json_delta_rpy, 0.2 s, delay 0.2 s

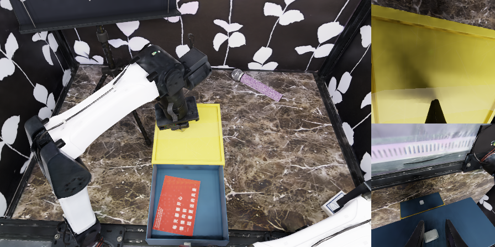R -54 23 187, 38 31 -87, -2 95 32, 28. L 247 46 237, 13 -14 -98, 17 -97 17, 0. Camera -123 23 777, 58 2 -82, 4 -100 1

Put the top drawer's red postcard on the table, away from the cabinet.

{"right": {"position": {"x": -3.0, "y": -10.7, "z": 22.5}, "rotation": {"roll": -0.3, "pitch": 1.3, "yaw": 0.5}, "grip": 0.53}}
